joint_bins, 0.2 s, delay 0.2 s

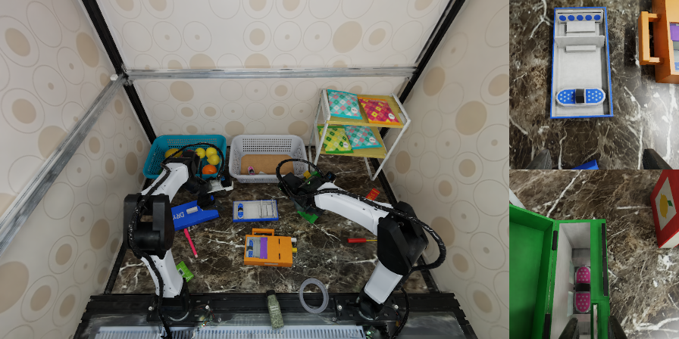R joints 40 101 76 -59 46 83, 337 -182 142, 50 -50 -70, -71 -70 -1, 23. L joints -2 105 81 -65 40 88, 340 186 129, -1 -64 -77, -100 -1 2, 65. Camera -122 65 875, 64 0 -77, 0 -100 0

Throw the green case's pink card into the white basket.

129 128 128 127 129 128 0 128 128 128 128 128 128 180
